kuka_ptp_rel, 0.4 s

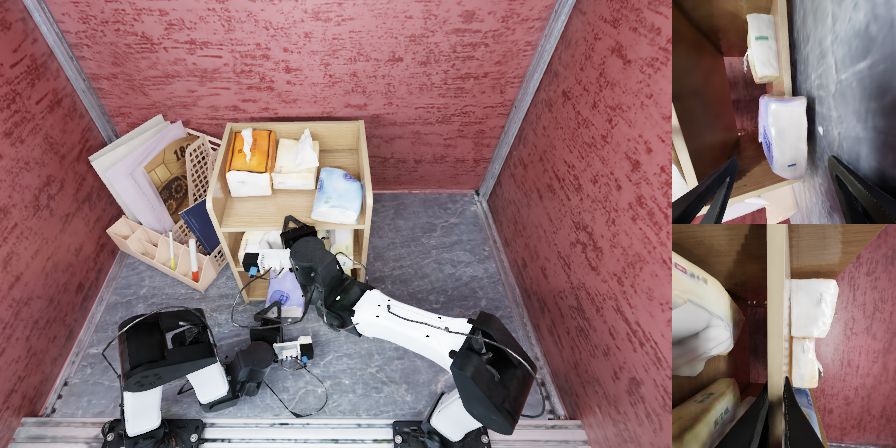R joints 53 86 59 20 31 -86, 350 14 318, 93 37 -9, 8 3 100, 14. L joints -63 112 17 72 -48 72, 259 65 52, 94 -21 -27, -27 6 -96, 93. Camera -139 -87 905, 64 1 -77, 1 -100 0

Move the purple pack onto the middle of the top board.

R: GRIP(7.8)
L: PTP_REL {A1 3.60, A2 1.42, A3 3.44, A4 -0.88, A5 3.01, A6 1.81}
L: GRIP(93.0)
